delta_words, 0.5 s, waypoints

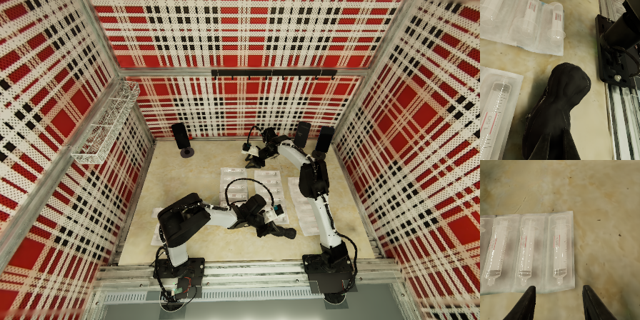R 54 827 634, -74 67 -2, 0 3 100, 46. L 169 854 289, 80 59 -14, 8 -33 -94, 12. Camera 910, 1 78 62, 100 -2 0

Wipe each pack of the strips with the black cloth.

R close 1 L left 39 up 53 away 9 ccw 2 tipleft 1 close 12
